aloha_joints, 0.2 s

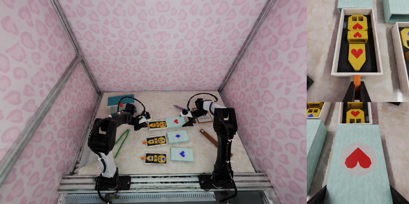R joints 1 133 96 -60 -51 -100, 406 -162 27, -10 78 -62, 99 13 0, 80. L joints -11 108 64 -26 40 63, 359 121 46, 11 -68 -72, -99 -15 -1, 9. Camera -112 66 893, 64 0 -77, -1 -100 0
[-0.199, 1.892, 1.117, -0.458, 0.707, 1.100, 0.09, 0.024, 2.320, 1.670, -1.048, -0.891, -1.750, 0.87]

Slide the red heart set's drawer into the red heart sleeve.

[-0.178, 1.943, 1.084, -0.346, 0.783, 1.093, 0.00, 0.029, 2.319, 1.669, -1.053, -0.891, -1.752, 0.42]
